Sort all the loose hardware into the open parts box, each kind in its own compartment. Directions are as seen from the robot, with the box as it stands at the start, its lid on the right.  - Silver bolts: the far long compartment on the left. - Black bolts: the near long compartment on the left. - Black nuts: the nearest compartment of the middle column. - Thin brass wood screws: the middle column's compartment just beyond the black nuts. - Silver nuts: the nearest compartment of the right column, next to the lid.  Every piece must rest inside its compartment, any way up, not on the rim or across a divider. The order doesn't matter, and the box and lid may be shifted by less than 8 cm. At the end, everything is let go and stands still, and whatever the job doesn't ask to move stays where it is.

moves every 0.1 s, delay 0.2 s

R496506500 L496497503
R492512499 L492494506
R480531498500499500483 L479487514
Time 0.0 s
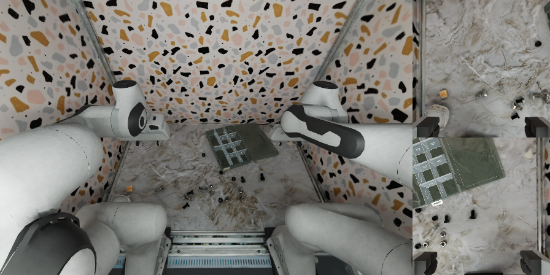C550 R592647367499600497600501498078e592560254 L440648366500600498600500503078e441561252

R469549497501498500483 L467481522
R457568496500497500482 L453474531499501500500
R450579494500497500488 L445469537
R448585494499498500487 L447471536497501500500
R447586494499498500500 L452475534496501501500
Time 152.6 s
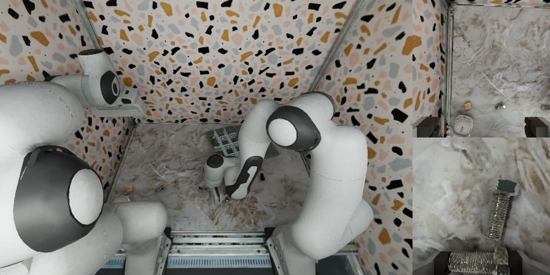C550 R511724348500600499474500597049e563577335 L416632384500600500600500503078e439556268

R501500500500500499491
R501493502
R501486504
R501466520
R502448536500499500490
R504439563501497501490
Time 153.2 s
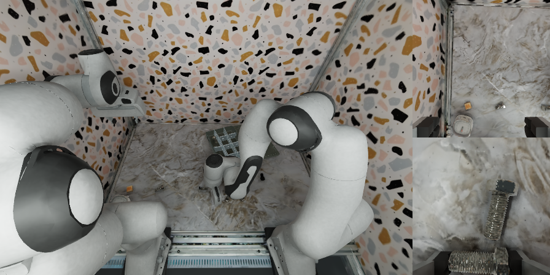C550 R511723349501600498475502597049e566575335 L416632384500600500600500503078e439556268

R507439581502496501490
R509455591502496500490
R507472592501496500490
R502488591499496500490
R497498590498496501490
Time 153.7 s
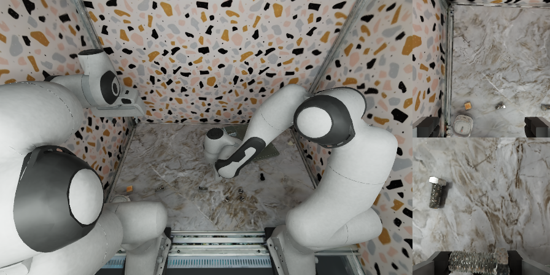C550 R513704379501600502473499596049e578572335 L416632384500600500600500503078e439556268

R494505592497496502490
R494508595496497502490
R494508593496497502490
R493507591497497502490
R492506574497497503490
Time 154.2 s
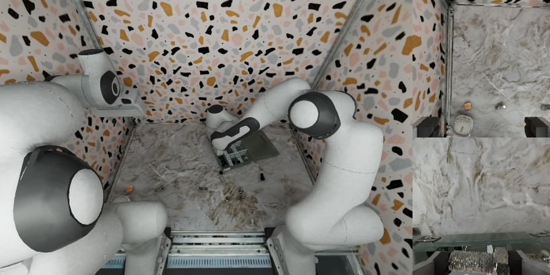C550 R515702416503600502470499595049e581582346 L416632384500600500600500503078e439556268

R491505559498497503490
R491506537498498502490
R491506521498498502490
R491513510
R491520505
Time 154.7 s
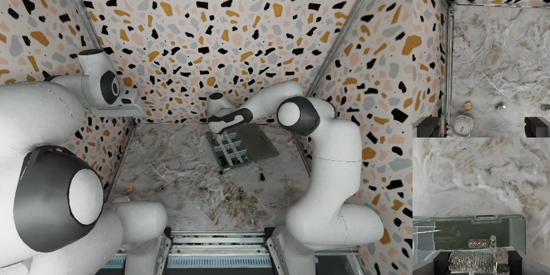C550 R515705433501600500469500595049e581593355 L416632384500600500600500503078e439556268

R493526503
R493529504
R494524506
R494517508503498502490
R494508509503498502490
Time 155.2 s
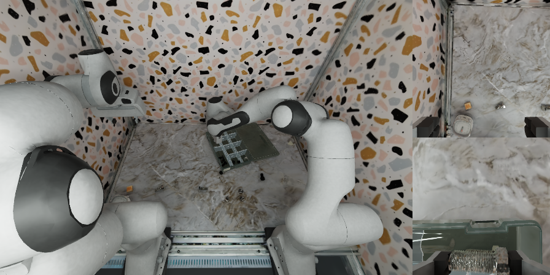C550 R515716432502600496469504595049e580599358 L416632384500600500600500503078e439556268

R494501510504498501490
R494497509504497501490
R494496509504497501490
R496496505504497501490
R498496503503498501490
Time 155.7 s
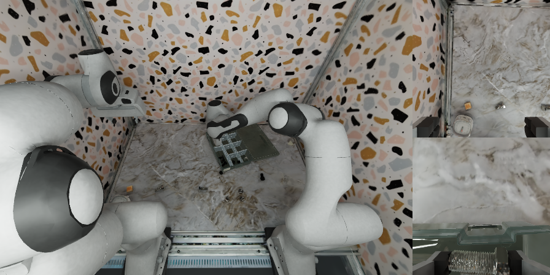C550 R514718432501600497469504595049e579602359 L416632384500600500600500503078e439556268

R499497502503498501490
R499497501502498501490
R499497501
R499497501
R499497501
R499497501
R499497500
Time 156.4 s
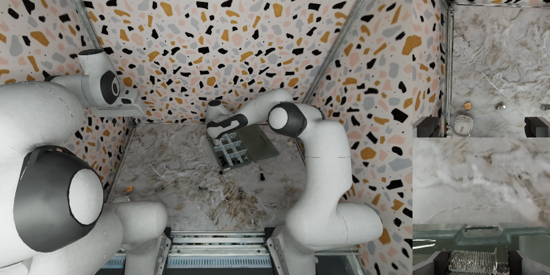C550 R514718433501600498468502595049e579602359 L416632384500600500600500503078e439556268

R500498500
R501498499
R501498498
R502498498
R502498498
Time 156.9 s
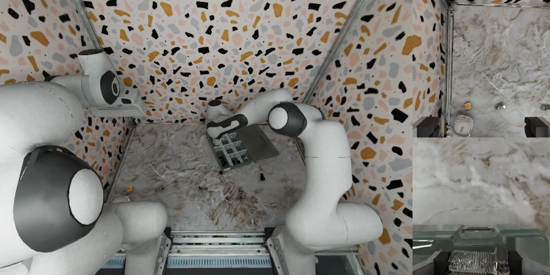C550 R513717433500600499467501594049e579601359 L416632384500600500600500503078e439556268

R502498498
R501498499
R501498499
hold
hold
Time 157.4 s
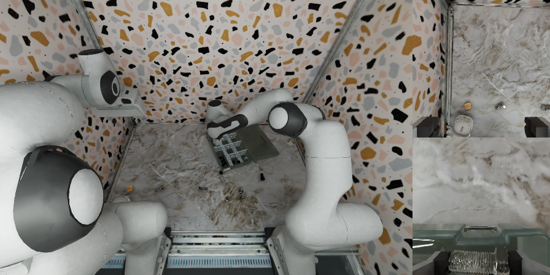C550 R514717433500600499467501594049e579601359 L416632384500600500600500503078e439556268

hold
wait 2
R499500500500501500514
R499500500500501500505
hold
R499501500500501500495
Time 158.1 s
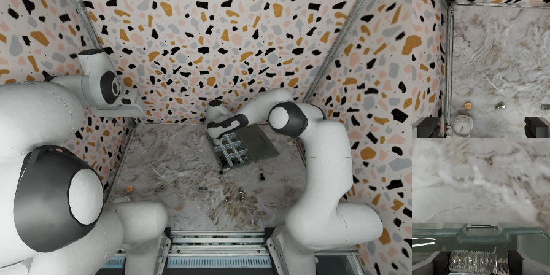C550 R514717433500600499467501594058e579601359 L416632384500600500600500503078e439556268

R500501500500501500506
hold
hold
hold
R500494500
